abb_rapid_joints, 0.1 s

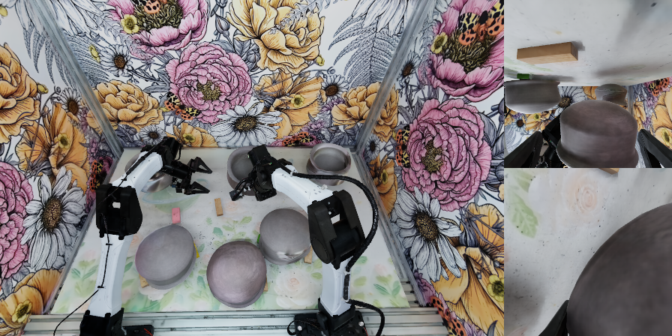R joints 23 110 87 -40 2 -89, 430 -124 114, 42 15 -89, 83 34 45, 43. L joints -11 146 132 -64 57 -104, 486 65 105, -6 -84 -54, 100 -6 -1, 93. Camera -121 -67 862, 66 -4 -75, -6 -100 0
T_ROB_R: MoveAbsJ [23.3,110.3,86.7,-40.2,1.7,-89.2], vmax, fine, tool0;
T_ROB_R: g_MoveTo 42.8;
T_ROB_L: MoveAbsJ [-11.0,146.3,131.5,-64.2,56.8,-103.8], vmax, fine, tool0;
T_ROB_L: g_MoveTo 93.4;

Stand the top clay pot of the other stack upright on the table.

T_ROB_R: MoveAbsJ [27.1,114.9,87.3,-39.7,0.3,-90.4], vmax, fine, tool0;
T_ROB_R: g_MoveTo 38.5;
